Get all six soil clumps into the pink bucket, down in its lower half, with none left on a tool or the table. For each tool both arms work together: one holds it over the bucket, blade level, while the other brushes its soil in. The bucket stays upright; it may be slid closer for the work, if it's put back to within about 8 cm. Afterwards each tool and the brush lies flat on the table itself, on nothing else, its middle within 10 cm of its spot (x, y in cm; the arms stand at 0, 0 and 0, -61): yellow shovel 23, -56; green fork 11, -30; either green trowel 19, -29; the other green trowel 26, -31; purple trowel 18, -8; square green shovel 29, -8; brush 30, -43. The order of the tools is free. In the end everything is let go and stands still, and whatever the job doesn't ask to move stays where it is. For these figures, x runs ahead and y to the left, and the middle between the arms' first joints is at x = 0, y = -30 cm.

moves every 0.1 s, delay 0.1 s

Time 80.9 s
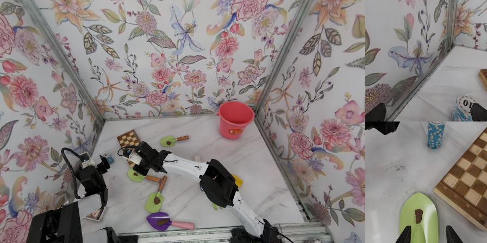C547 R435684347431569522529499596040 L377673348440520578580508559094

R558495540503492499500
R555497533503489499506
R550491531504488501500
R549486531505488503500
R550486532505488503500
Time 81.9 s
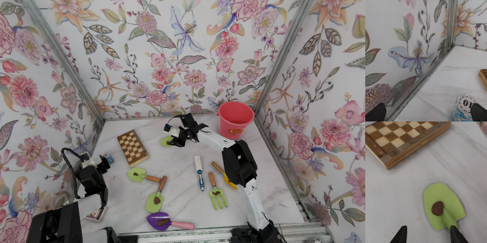C547 R479683386429567523520488597048 L377673348440520578580508559094

R548514530500488500500
R539516519498489500500
R529513511497490500500
R514508498496491501500
R503504491496492502500
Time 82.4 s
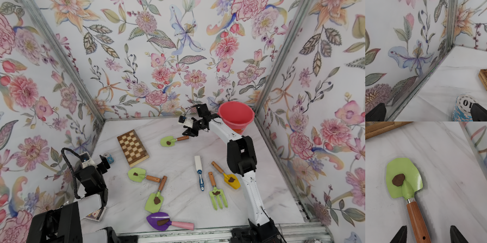C547 R496685403428566523515483597048 L377673348440520578580508559094

R497503487496493502500
R497503489496495502500
R497503491496496502500
R497503491496496502500
R498502493496497502500
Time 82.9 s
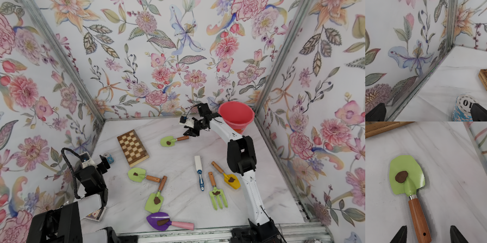C547 R497685401427566519511484598048 L377673348440520578580508559094

R499502496497498501500
R499502498
hold
hold
hold
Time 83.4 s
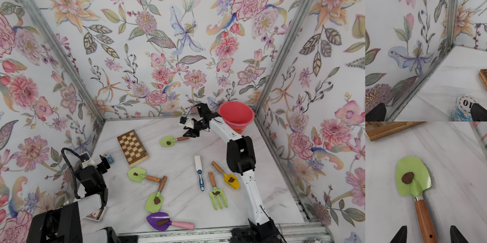C547 R496686400426566515508487599048 L377673348440520578580508559094

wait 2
R497507502
R494514502501501501500
R489525503502501501496
R487531503
R487529503
R489526505
